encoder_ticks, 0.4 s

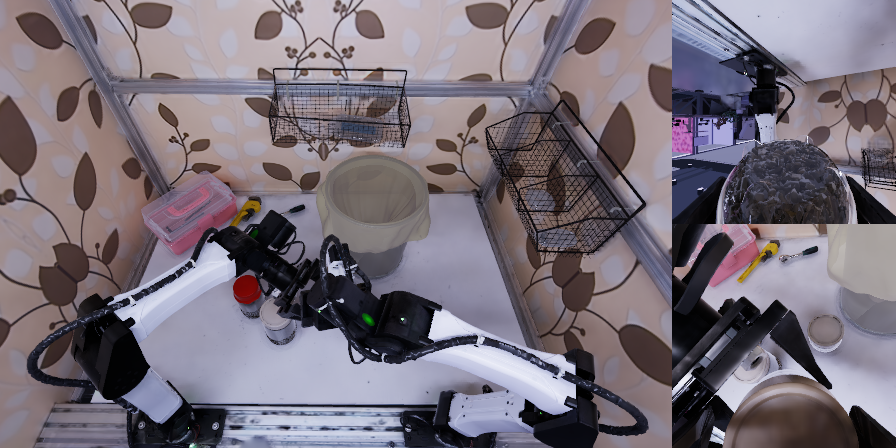R joints 68 72 75 -52 26 47, 191 -30 275, 63 39 -67, 29 -92 -26, 93. L joints -38 93 81 -56 58 -114, 192 -24 236, -36 -79 -49, 90 -43 4, 80. Camera -131 -54 895, 64 1 -77, 1 -100 0
2820,2863,2900,1457,2345,2585,93,1615,3111,2971,1416,2705,755,80

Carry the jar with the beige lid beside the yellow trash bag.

2843,2855,2900,1425,2363,2604,93,1615,3111,2976,1414,2712,758,57
